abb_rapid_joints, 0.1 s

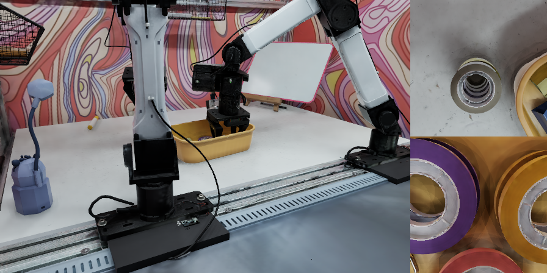R joints 56 120 87 -53 7 57, 244 20 29, 15 -1 -99, -4 -100 1, 54. L joints -14 86 70 -56 3 9, 317 216 143, 27 -12 -96, -38 -92 1, 54. Camera -461 437 320, 85 -42 -32, -45 -89 0
T_ROB_R: MoveAbsJ [55.9,119.9,86.6,-53.1,6.9,57.4], vmax, fine, tool0;
T_ROB_R: g_MoveTo 53.6;
T_ROB_L: MoveAbsJ [-14.0,86.4,70.2,-56.3,2.8,8.7], vmax, fine, tool0;
T_ROB_L: g_MoveTo 53.9;

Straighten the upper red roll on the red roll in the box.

T_ROB_R: MoveAbsJ [57.5,118.9,85.6,-51.8,7.6,53.3], vmax, fine, tool0;
T_ROB_R: g_MoveTo 42.3;
